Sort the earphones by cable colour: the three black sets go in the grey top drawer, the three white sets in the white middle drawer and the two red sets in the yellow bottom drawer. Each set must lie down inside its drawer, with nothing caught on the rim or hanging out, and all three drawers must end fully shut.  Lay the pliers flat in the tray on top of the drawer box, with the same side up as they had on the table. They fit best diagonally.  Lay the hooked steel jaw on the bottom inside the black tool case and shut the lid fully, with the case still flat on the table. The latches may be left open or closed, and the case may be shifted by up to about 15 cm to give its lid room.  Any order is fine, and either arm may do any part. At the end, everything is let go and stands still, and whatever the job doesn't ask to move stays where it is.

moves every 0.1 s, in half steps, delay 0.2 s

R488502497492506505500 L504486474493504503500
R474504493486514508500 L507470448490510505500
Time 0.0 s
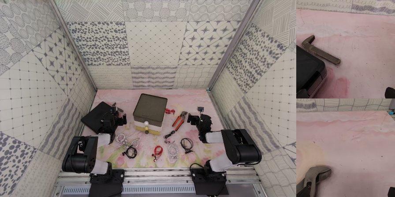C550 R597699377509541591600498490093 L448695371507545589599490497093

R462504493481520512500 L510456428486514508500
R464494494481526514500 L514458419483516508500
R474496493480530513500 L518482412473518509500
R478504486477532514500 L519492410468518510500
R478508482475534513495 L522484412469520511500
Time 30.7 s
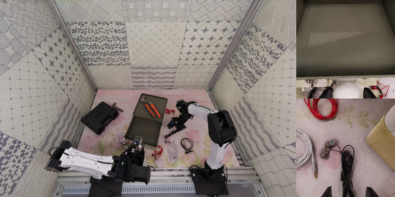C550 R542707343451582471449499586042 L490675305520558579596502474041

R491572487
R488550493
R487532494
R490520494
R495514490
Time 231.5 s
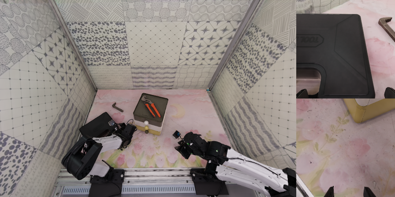C550 R547689314456581539567501574036 L441702346437547562571501571092

L504512505497508498500
L503510502497506498500
L502512501497506498500
L502512501495504497500
L500510500
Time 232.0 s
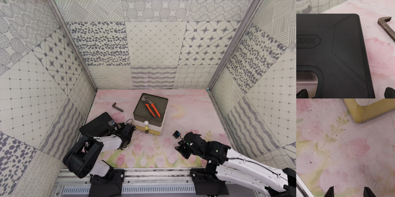C550 R547689314456581539567501574036 L441703347438547563572501569092

L502506501497502498495
L502504501498502499495
L500502500500502500495
L498502499500500500495
L498500499500500500495
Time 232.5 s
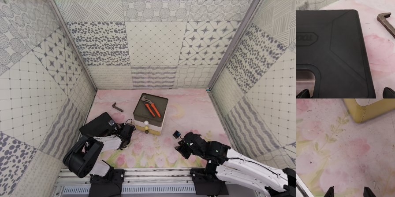C550 R547689314456581539567501574036 L441704347440549563573501568087

L500498500500498500495
L500498500500500500495
L500498500502500501495
L502498501503500499495
L502498501503500499495
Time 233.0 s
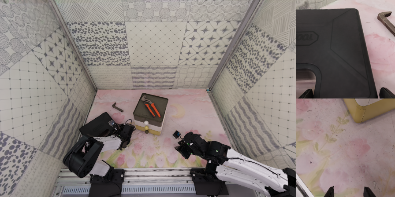C550 R547689314456581539567501574036 L441705346440549563573502568078

L503498502501500498495
L503498502501500498495
L503498502501500498495
L503498502501500498495
L502498501501500498508
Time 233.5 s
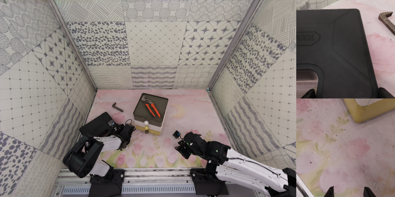C550 R547689314456581539567501574036 L440705346440549563573502568074

hold
hold
hold
hold
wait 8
L500474504
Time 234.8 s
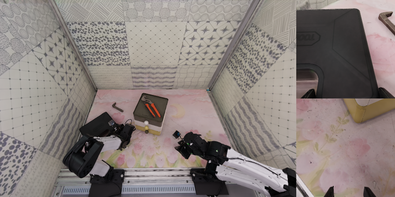C550 R547689314456581539567501574036 L440704346440549563573502568074

L497448508
L494438510
L490434512
L491458511
L495474508503500507500
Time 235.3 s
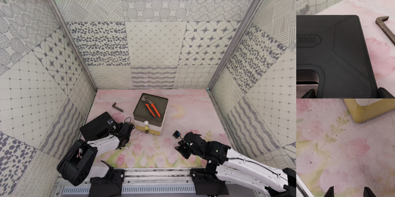C550 R547689314456581539567501574036 L440698347442551563573500568075

L495482508503500507500
L495484508503500507500
L496484507503500507500
L496484507503500507500
L496484507503500507500
L496486507503500507500
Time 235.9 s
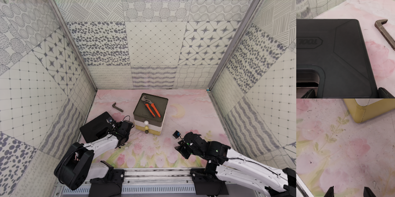C550 R547689314456581539567501574036 L440696347442552563573500568075

L496488507503498507500
L497490505503498507500
L498492503
hold
hold
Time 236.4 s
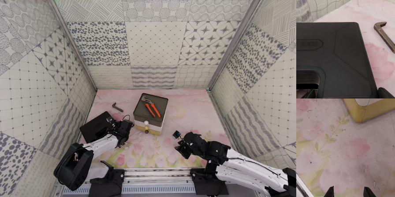C550 R547689314456581539567501574036 L440695348441550563574501568074

hold
L498504499
L498506496
L498506496
L498506496
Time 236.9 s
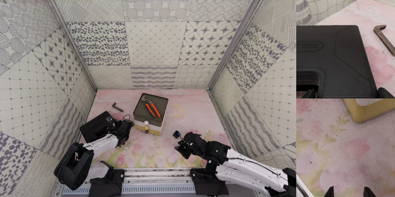C550 R547689314456581539567501574036 L440694349440548564573501568074

L499506494
L499506494
L492482502
L486458508
L477428521
L466406531
L463412536
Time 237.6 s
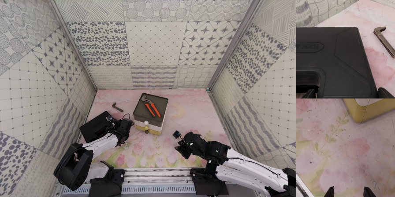C550 R547689314456581539567501574036 L438690350439548563572501569074

L464426534
L466440535487506487500
L465444540477508476500
L464446546470508469500
L466460547464510463500
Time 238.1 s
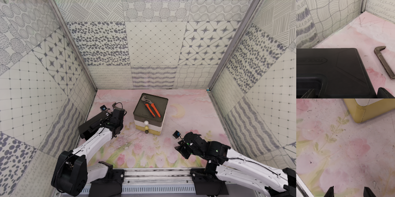C550 R547689314456581539567501574036 L429674358439553559570502571074

L471472546460512458500
L472476544460512455500
L491488525472512466500
L496496521474514467500
L499500516475514468500
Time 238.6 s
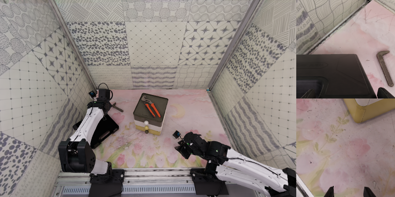C550 R547689314456581539567501574036 L418665370450575543568503573074

L495498523474514467500
L504502512479512473500
L509506508483512475500
L512506507484512476500
L511506509484512476500
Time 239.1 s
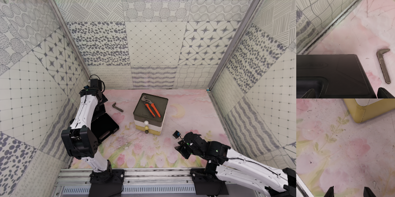C550 R547689314456581539567501574036 L413663374460585535569503572074

L512508507486512477500
L514508504485512479500
L516508505487512480500
L516508505487512480500
L517508503487510480500
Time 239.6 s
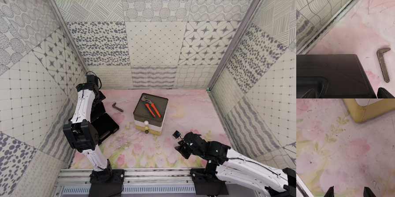C550 R547689314456581539567501574036 L410663378466590529570503572074

L520508498490510482500
L523510493494510484500
L525510490494510487500
L524510492494510487500
L524510489494510487500
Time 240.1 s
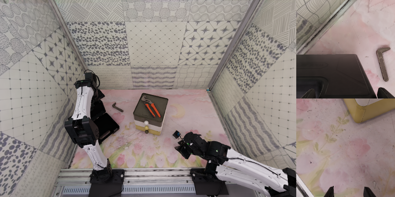C550 R547689314456581539567501574036 L409662379469591526570503571074

L523508491494510487500
L523508491494510487500
L520508491496508488500
L516508494496506491500
L515508495498504492500
L512508496497502493500
L511506498499502494500
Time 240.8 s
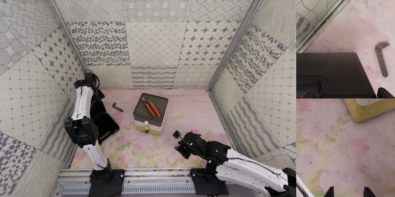C550 R547689314456581539567501574036 L410663378472593526572503569074

L507506500
L506506502
L504506500
L503506502
L502504501
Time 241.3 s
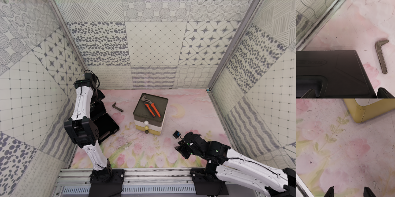C550 R547689314456581539567501574036 L411663378474593525573502569074

L501504503
L500504504
L500504504
L500504504
L500504504
L498504503
L498504503
L498504503500498500518
L498504503500498500518
L492498505501498506511
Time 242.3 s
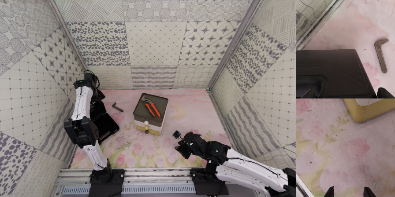C550 R547689314456581539567501574036 L412664378477594525573500568081

L483488501502496511500
L481486500502496511500
L483486501502496511500
L483470501502496511500
L487456501504496509500
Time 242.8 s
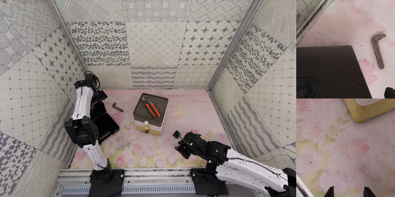C550 R547689314456581539567501574036 L413665378479595524574499567092

L492438502510494511500
L497436498511492512500
L498458492505492510500
L498472489503494507500
L496480488502496504500
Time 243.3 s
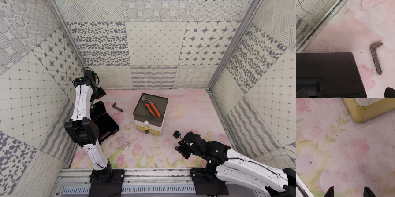C550 R547689314456581539567501574036 L412657380472592529572500569092

L495482490
L496484491
L496484491
L498484492
L500484493
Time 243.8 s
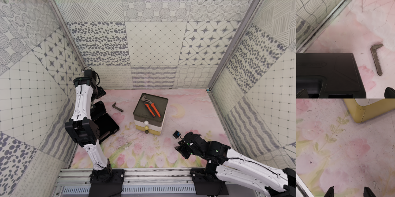C550 R547689314456581539567501574036 L412657379471592528572501570092

L500484496
L499484497
L498490499
hold
hold
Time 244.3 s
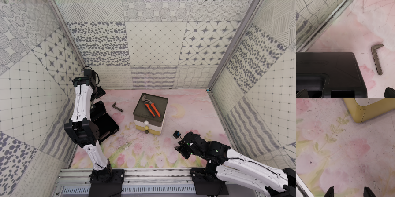C550 R547689314456581539567501574036 L412654378470591529571501570092

hold
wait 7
L529492511501500498490
L554482523505500496490
L575474531509500494494
L558490525503500495500
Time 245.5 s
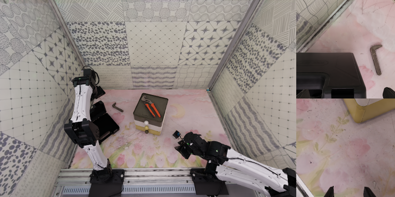C550 R547689314456581539567501574036 L414652379470590532571499570083

L551516525499494494486
L552530533499492494486
L560530543502490494492
L561546553503490495489
L547562556502486497490
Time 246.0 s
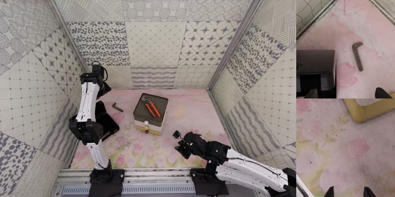C550 R547689314456581539567501574036 L428649385474589537572492569069

L531576560501482498495
L517592558498480499493
L510604556496482500493
L508608550494482501500
L506578539497488501500
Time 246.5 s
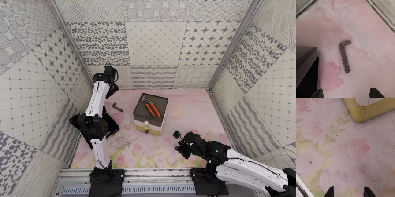C550 R547689314456581539567501574036 L435660393473589536567490574053

L505580534496488502495
L500586531496488502495
L499604532492486502500
L498592525492490502500
L499596521492490502500
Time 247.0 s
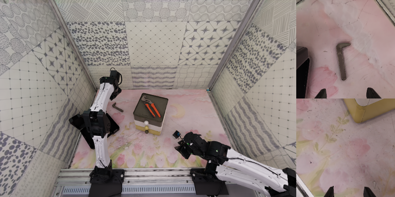C550 R547689314456581539567501574036 L436673399470590533561492579049

L496596514491490504500
L495600516491488504500
L494592513491490504500
L494588506491492504493
L494574501492492502493
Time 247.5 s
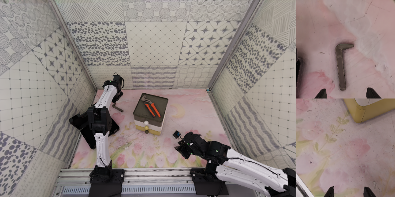C550 R547689314456581539567501574036 L436687401468591527557495582049

L492566502493492503500
L492566502493494503500
L492566497491494504500
L493560496491496504500
L493556496491496504500
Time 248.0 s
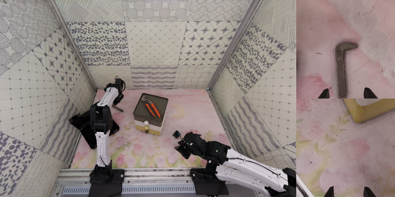C550 R547689314456581539567501574036 L436694402467591526555496584042

L493554496491496504500
L493556496491496504500
L493556493489496502500
L494552491489496502500
L494544491491496504500
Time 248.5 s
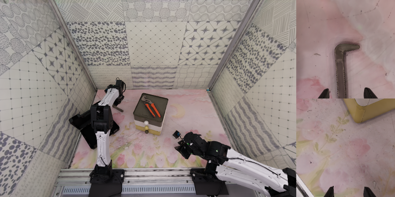C550 R547689314456581539567501574036 L436698402467591525554497584042

L494540491491496504500
L494538491491498504500
L494538491491498504500
L495538492491498504500
L496534491492498502500
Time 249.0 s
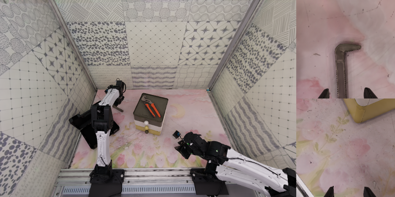C550 R547689314456581539567501574036 L435699402466591524553497585042

L497524493493498500500
L498508496
hold
L499492502
L499492502
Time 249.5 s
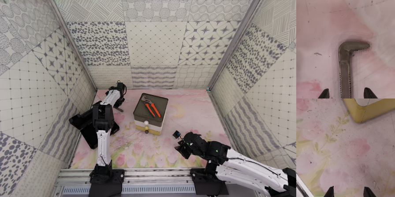C550 R547689314456581539567501574036 L435704401465592520552501585042

L499492502
L499492502
L499494502
hold
hold
hold
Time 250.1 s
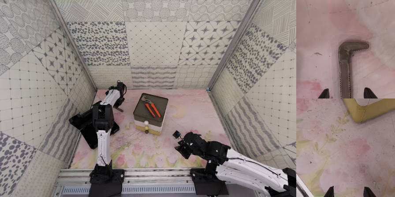C550 R547689314456581539567501574036 L435703401465592520552501585042

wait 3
L491528506
L481556512502498501500
L481558512
L484566506
L491560506
L497546508
